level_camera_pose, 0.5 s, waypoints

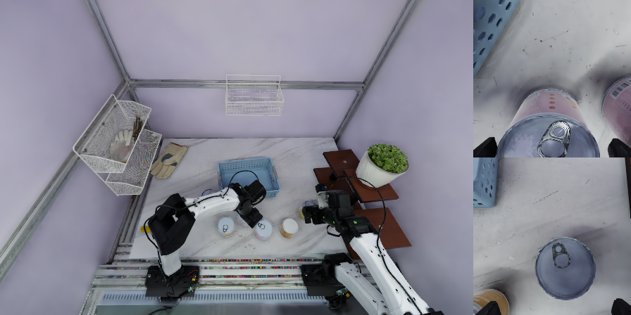R 338 767 347, -8 80 59, 99 0 14, 86. L 56 825 352, 16 98 15, 68 0 -73, 88. Camera 892, 1 77 63, 100 -1 0
R584692337492580559599500514086 L514706338516598515568500427088

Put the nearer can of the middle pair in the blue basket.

R584692337492580559599500514088 L513709338515598515569501427085
